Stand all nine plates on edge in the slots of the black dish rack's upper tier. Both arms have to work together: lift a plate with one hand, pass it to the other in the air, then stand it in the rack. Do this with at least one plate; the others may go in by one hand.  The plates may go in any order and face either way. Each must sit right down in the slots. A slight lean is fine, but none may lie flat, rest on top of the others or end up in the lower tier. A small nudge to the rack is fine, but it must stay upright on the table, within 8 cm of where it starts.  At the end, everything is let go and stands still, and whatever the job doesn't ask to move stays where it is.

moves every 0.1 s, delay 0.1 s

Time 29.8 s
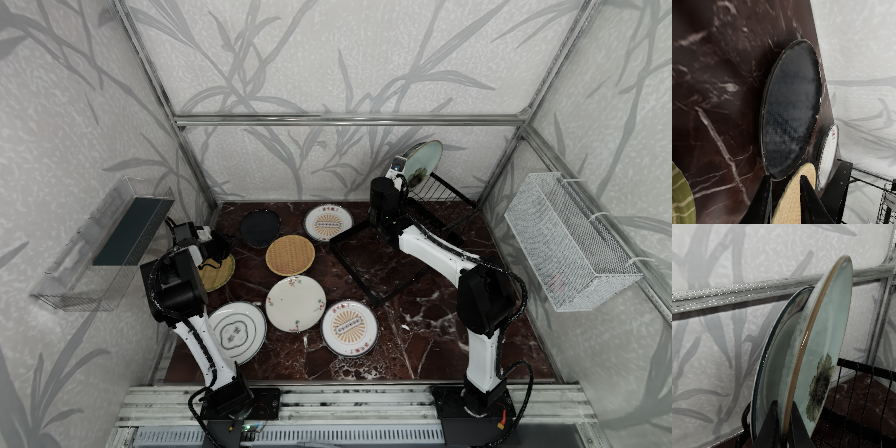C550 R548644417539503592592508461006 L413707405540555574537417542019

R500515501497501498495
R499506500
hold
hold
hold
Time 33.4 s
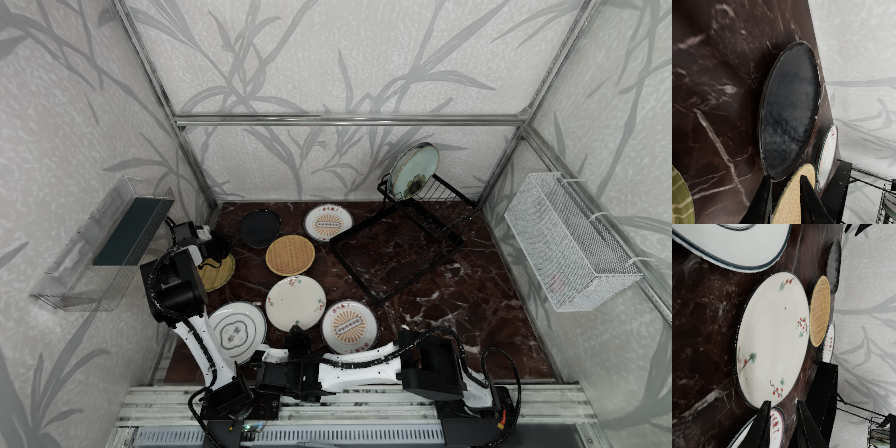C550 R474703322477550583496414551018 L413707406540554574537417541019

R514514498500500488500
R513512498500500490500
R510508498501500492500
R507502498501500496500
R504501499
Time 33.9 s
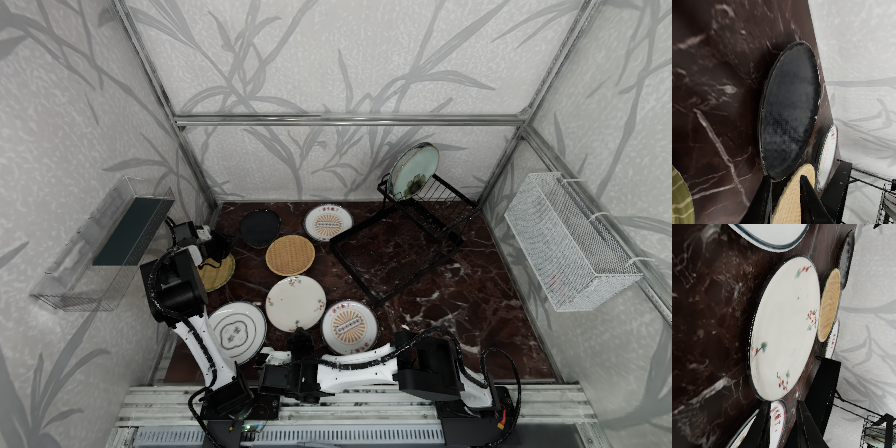C550 R477706322481552583488415551018 L413707406540554574537417541019

R503500501
R502500502
R502499502
R502499502
R502500502
R502499502
R501499501
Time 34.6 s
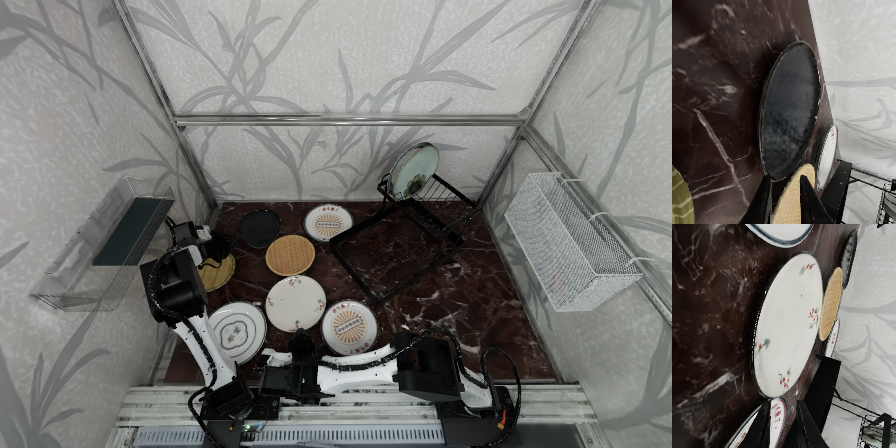C550 R477707321482552583487415551018 L413707406540554574537417541019

R500498501
R499498501
R499498501
R499498501
R499498501
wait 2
R496508498496497501519
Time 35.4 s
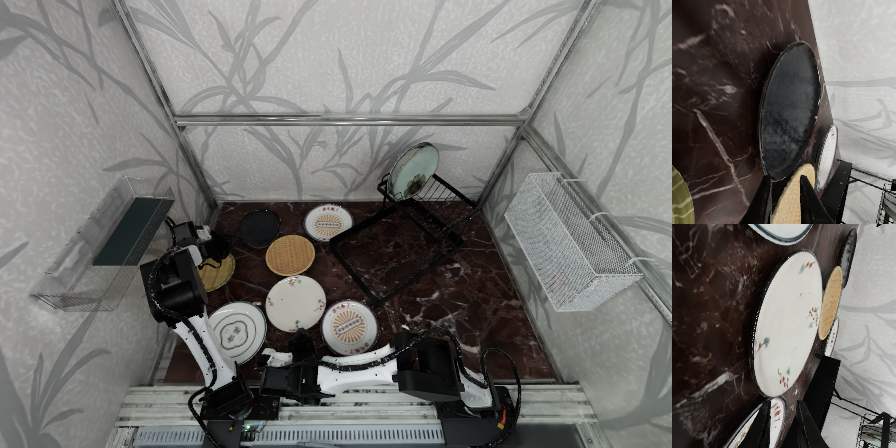C550 R477707321482552583487415550018 L413707406540554574537417541019

R492517496492494501519
R493524496490492499510
R492528496489490498500
R493528504490491497500
R492527511490492497500
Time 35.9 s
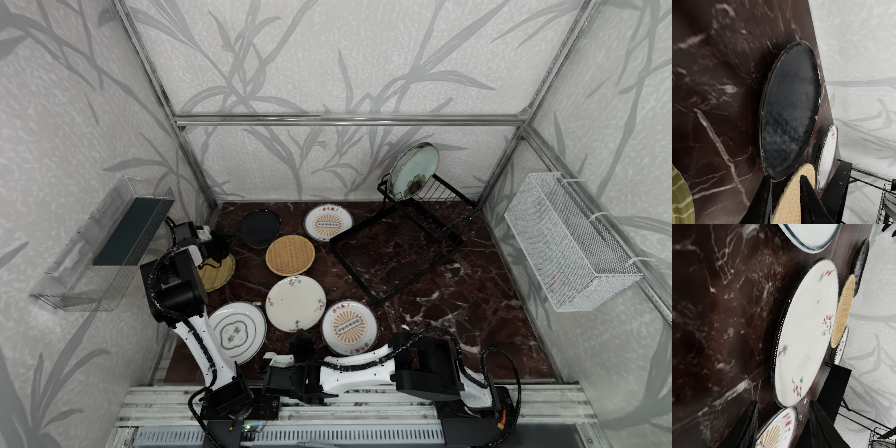C550 R477713321478557579482418555036 L413707406540555574537417541019

R490521517492494498500
R490518520494495498500
R491513517495497498500
R491507513496498499500
R490503506497498501500
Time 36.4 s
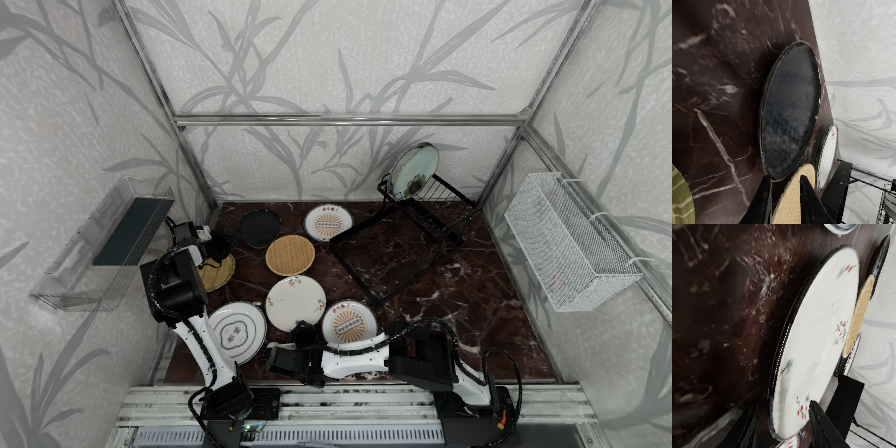C550 R477717330479561577480421557036 L413707406540555574537417541019

R490502501497497501500
R492505498497497500500
R492505498497497500500
R492505498497497501500
R492505498496497501500
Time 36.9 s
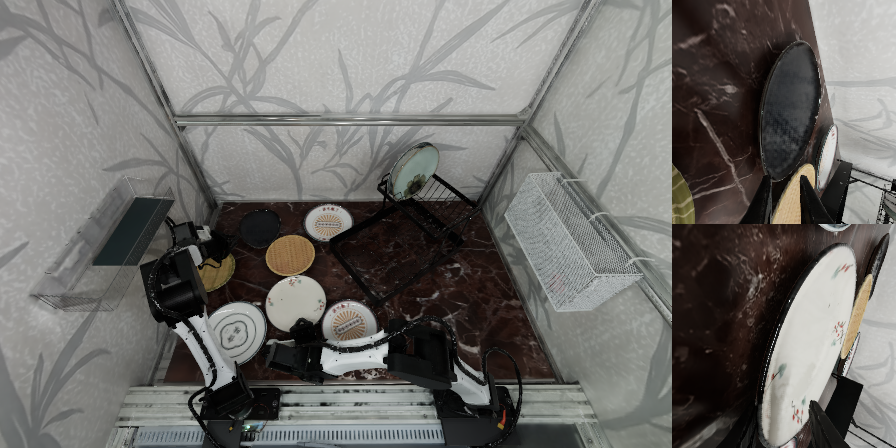C550 R476717330479560577480420557036 L413707406540555574537417542019

R493504498497498501500
R495503499
R498502500
hold
hold
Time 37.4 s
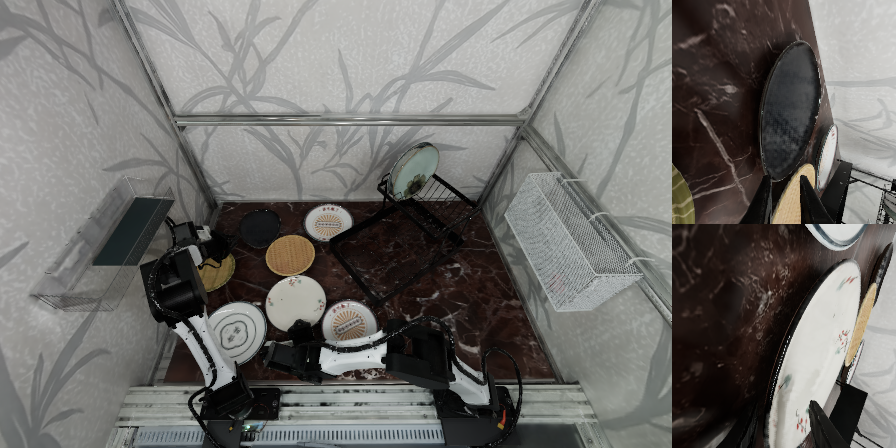C550 R474718330476562574480422559036 L413707406540555574537417542019

hold
hold
hold
R501500499500500500464
R501500499500500500464
R502499497500500500485
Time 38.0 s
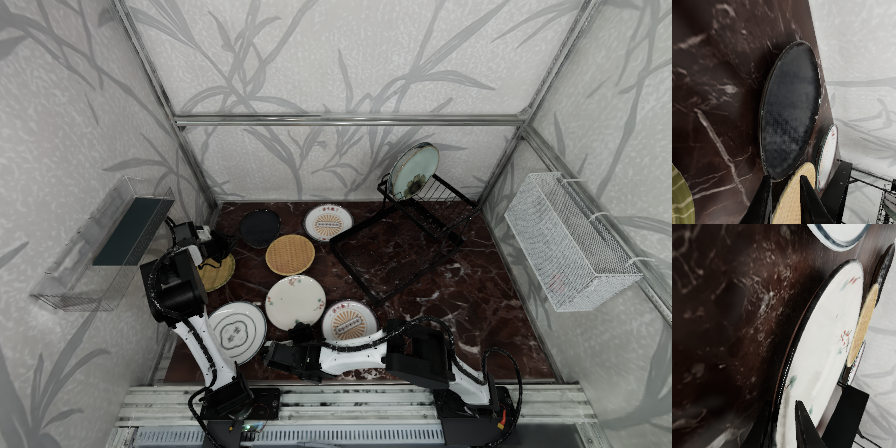C550 R474718330476563574480422559011 L413707406540555574537417542019

R503500495
R503500494
R503500495
R504471496505504504496
R504442495510507508496
R518423503514510509496
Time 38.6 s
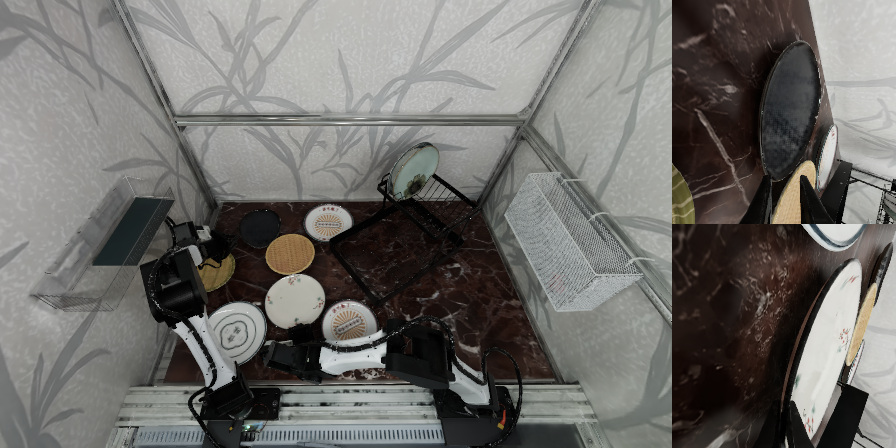C550 R475718330477562575481422559006 L413707406540555574537417542019

R531407512518511510496
R543393526522516517496
R551383537526522523496
R557382543528527527496
R562385546529530529496
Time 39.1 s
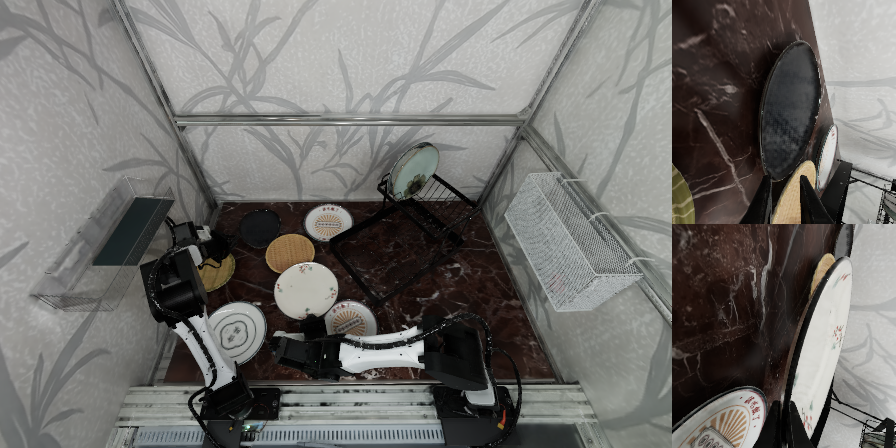C550 R487694334480551583493414551005 L413707406540555574537417542019

R566391544528532529496
R568395540528532529496
R567393539527533530496
R568391538527534530496
R568392538525534530496
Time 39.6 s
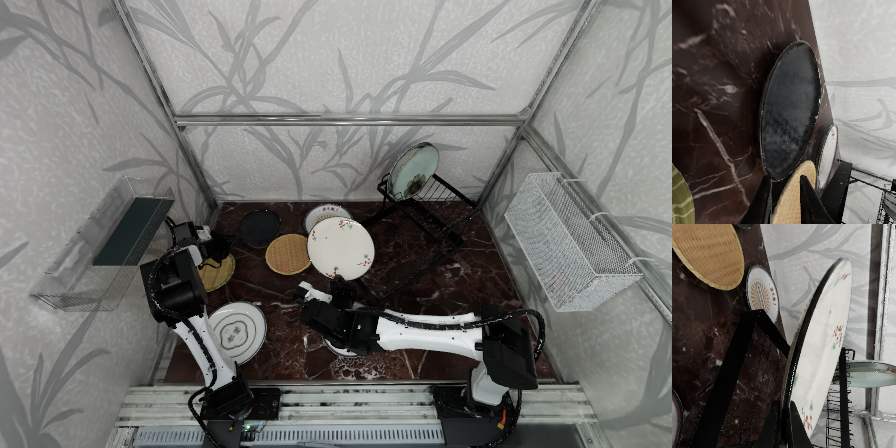C550 R506670348495531595524408532005 L413707406540555574537417542019

R567392538524533530496
R566397540523532530496
R566404540522531529496
R563413545522528533496
R558419548522525537496
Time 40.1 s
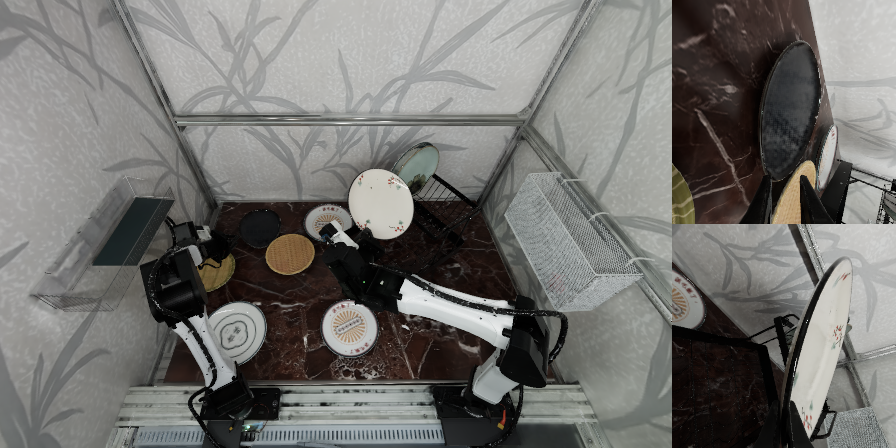C550 R527641371524516596557418500005 L413707406540555574537417542019

R554427552526521544496
R548435555529517549496
R539449551531510550496
R530455546533505551496
R521463537533500549496
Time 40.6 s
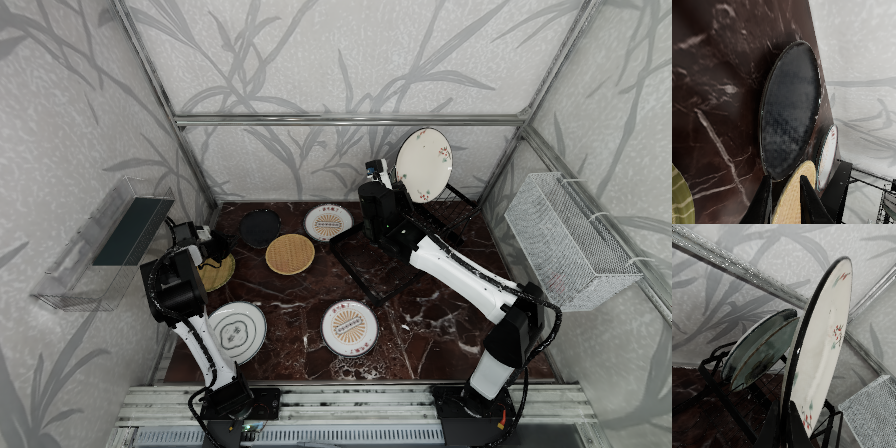C550 R548627395542509590583455466005 L413707406540555574537417542019

R516465532533498547496
R511470526531497542496
R508474523529496538496
R505474516524497529496
R504474510520498521496
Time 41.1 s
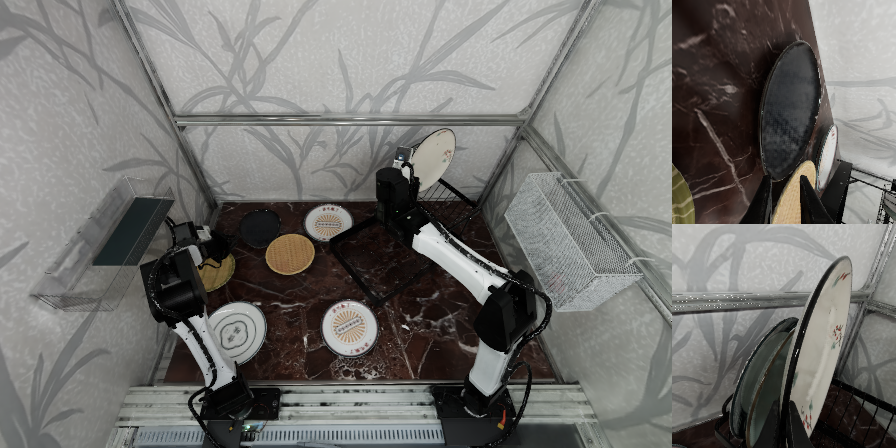C550 R553630408540507591592498460005 L413707406540555574537417542019

R502472503516499515496
R500470498514499512496
R501468496513499510496
R502467495513499509496
R502467495513499508496
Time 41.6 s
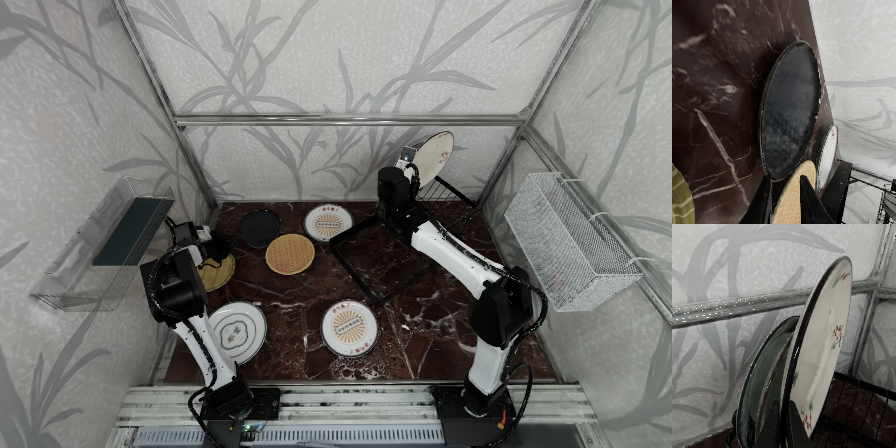C550 R552631410539506592592505461005 L413707406540555574537417542019

R503467495513500508496
R503469495512500507496
R503473494510500506496
R503476494508500505496
R503481494505500503496
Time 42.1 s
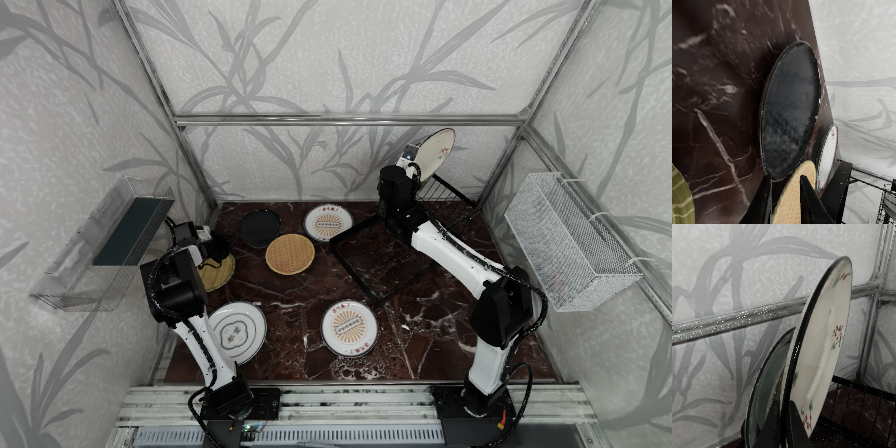C550 R552628410539502592592512461005 L413707406540555574537417542019

R504484494504500502496
R503487495
R502492497
R500498499
R499503501
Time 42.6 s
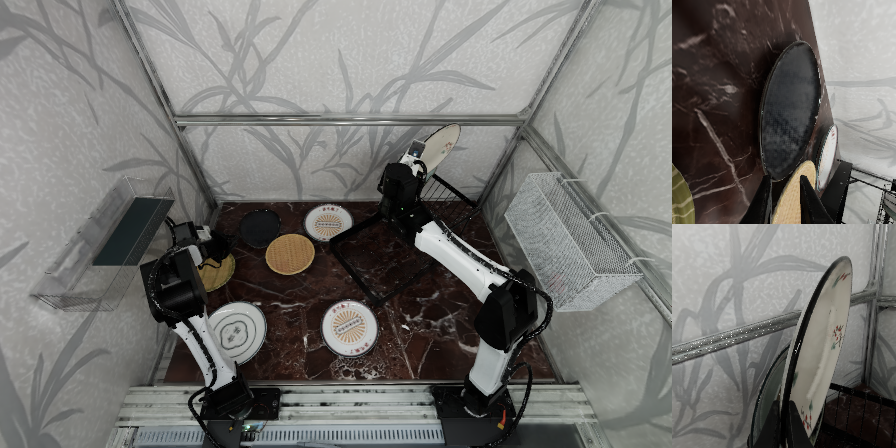C550 R553622409539498592591518462005 L413707406540555574537417542019

R499505502
R499505502
R499505502
R499505502
R499504501
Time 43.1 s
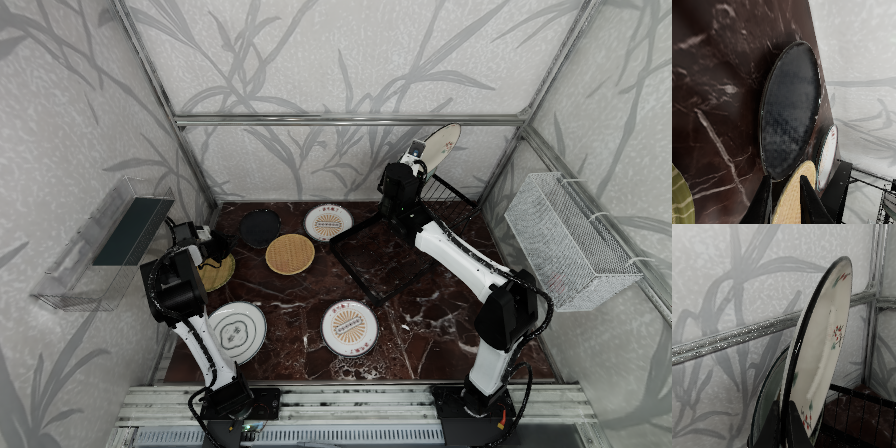C550 R553622409539498592591517462005 L413707406540555574537417542019

R499504501
R499504501
R499504501
R499504501
R499503501
R500503501
R500502501
R499502501
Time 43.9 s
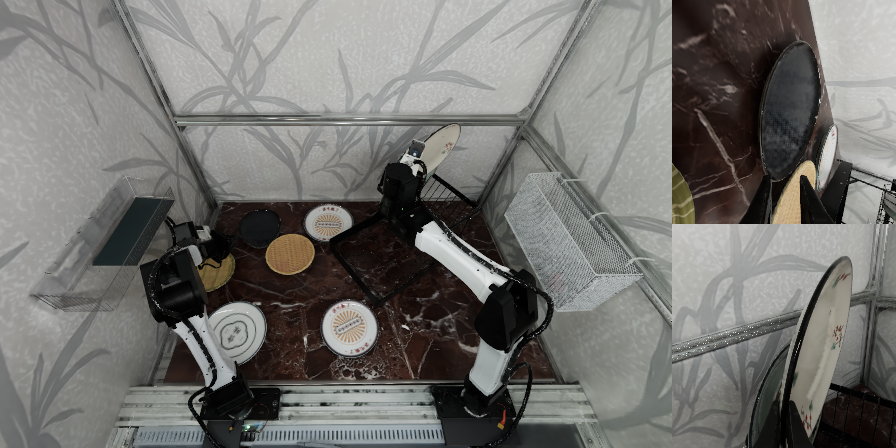C550 R553623409539499592591516462005 L413707406540555574537417542019

R499502501
R498512503
R497523505
R496538508500499499496
R494549510499499498496
R494548510498499498496
R494542509499499498496
R495534507499499499496
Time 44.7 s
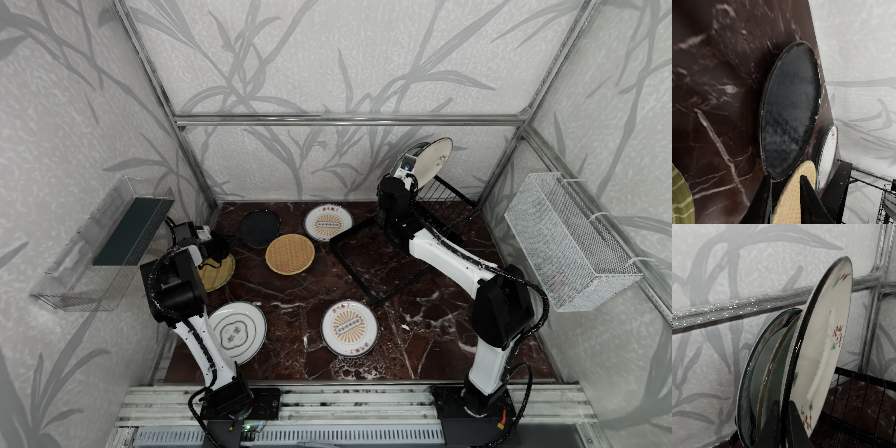C550 R552639411539502592592510461005 L413707406540555574537417542019

R496529505499499499496
R496530504496499497496
R497533503494499495496
R498521502496499498496
R499507501500499500496
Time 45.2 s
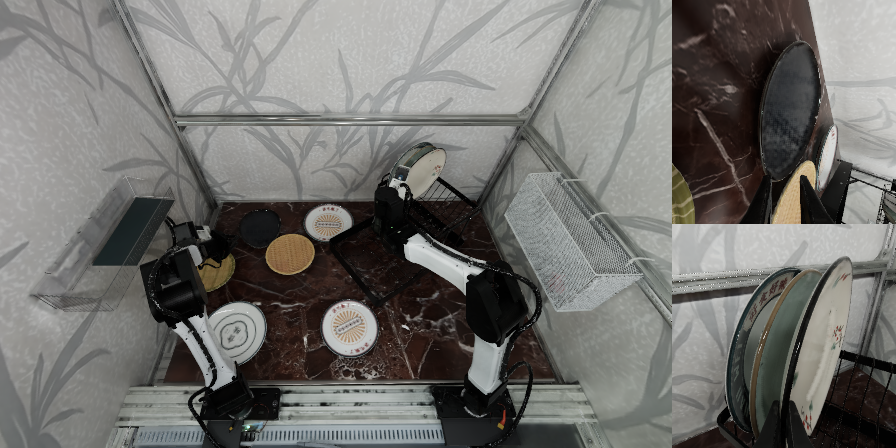C550 R551648411539505592592505461005 L413707406540555574537417542019

hold
hold
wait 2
R499509500498500500514
R499517501495500498514
R498524488491501495512
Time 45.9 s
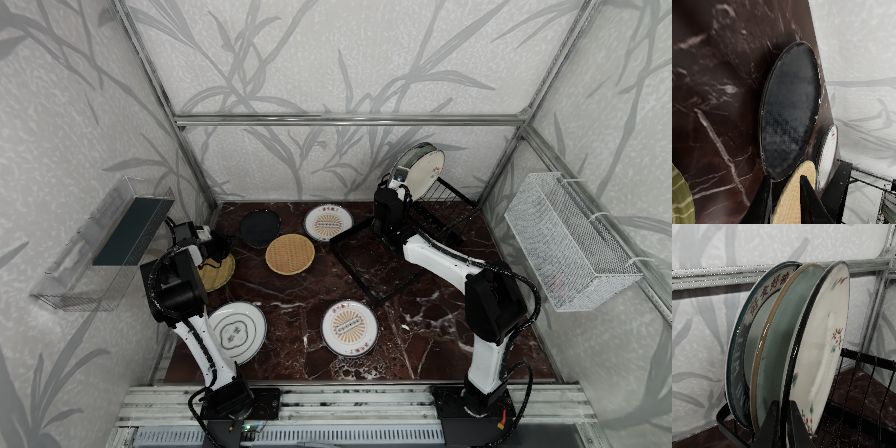C550 R551647412538504592592506462012 L413707406540555574537417542019

R496533476486502491500
R486532465483500485500
R472526457482495480500
R451536459479487470500
R439552463475480461500
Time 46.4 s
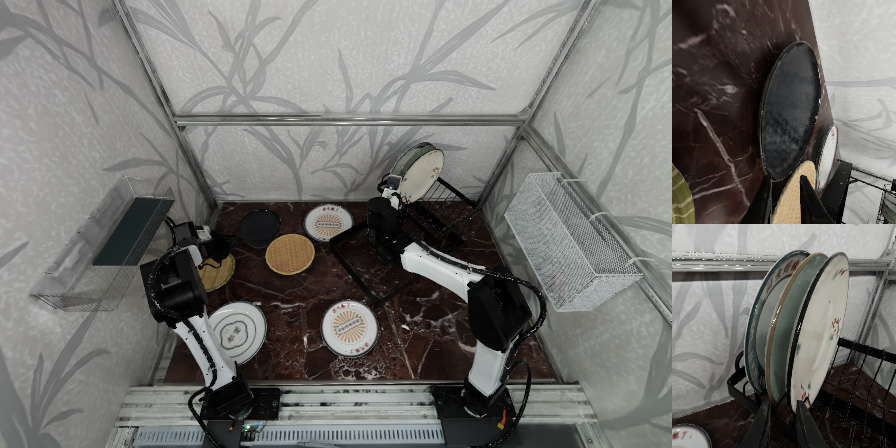C550 R543649401533506594594493467018 L413707406540555574537417542019

R434567468474477454500
R432575470473476450500
R429575473476475449500
R426574474478475449500
R427572473481474449500
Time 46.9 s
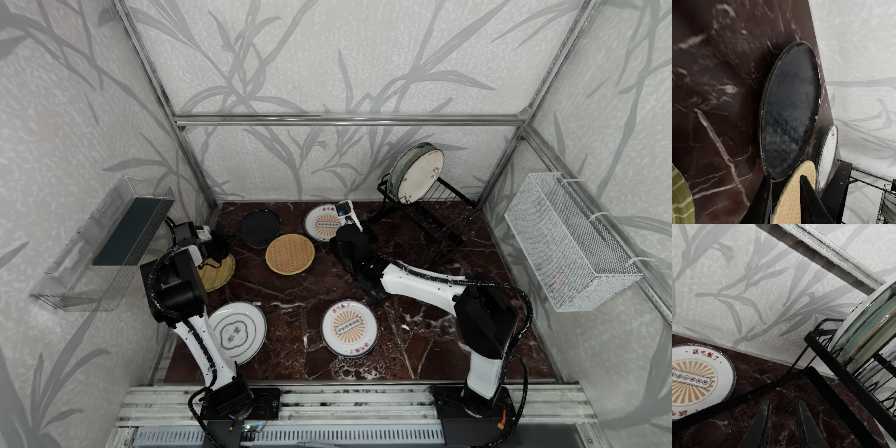C550 R518662390511514598587450497018 L413707406540555574537417542019

R428568473483474449500
R431571472485474449500
R433576472485474447500
R435581471487474447500
R437583470488475447500
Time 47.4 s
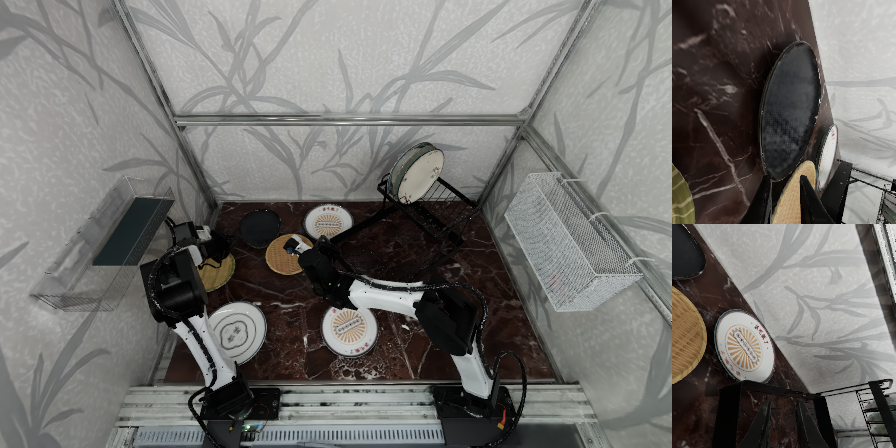C550 R485680381487526596541413529018 L413707406540555574537417542019

R443580471490477452500
R449576472491479456500
R469566478492486467500
R485558485493493477500
R500548490494497483500
